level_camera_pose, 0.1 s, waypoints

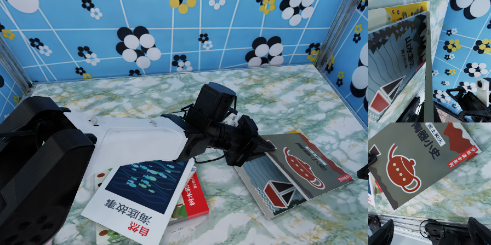R 343 379 174, -44 87 22, 86 48 -19, 93. L 179 433 289, 91 42 1, 41 -89 21, 7. Camera 542, -2 76 65, 100 3 0
R586595294456587522586548481093 L545608322591542501541411521007

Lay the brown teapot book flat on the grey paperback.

R585595292454587520585549480093 L546609321591542500541411521000
